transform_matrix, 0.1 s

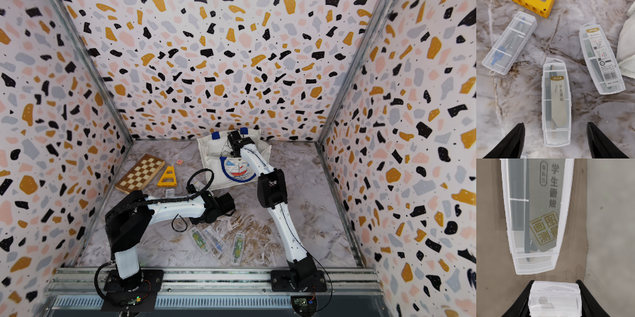R 526 -72 36, 27 9 -96, 94 18 28, 41. L 264 96 69, 53 39 -76, 60 -80 0, 64. Camera -148 -63 884, 65 -1 -76, 0 -100 2
right matrix: -0.202 0.941 0.271 0.526 0.979 0.183 0.093 -0.072 0.038 0.284 -0.958 0.036; gripper: 0.041
left matrix: 0.607 0.596 0.525 0.264 0.453 -0.803 0.387 0.096 0.653 0.003 -0.758 0.069; gripper: 0.064

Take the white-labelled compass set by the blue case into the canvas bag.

right matrix: -0.204 0.943 0.262 0.525 0.978 0.186 0.094 -0.072 0.040 0.276 -0.960 0.035; gripper: 0.059
left matrix: 0.599 0.603 0.527 0.266 0.472 -0.797 0.375 0.093 0.646 0.024 -0.763 0.053
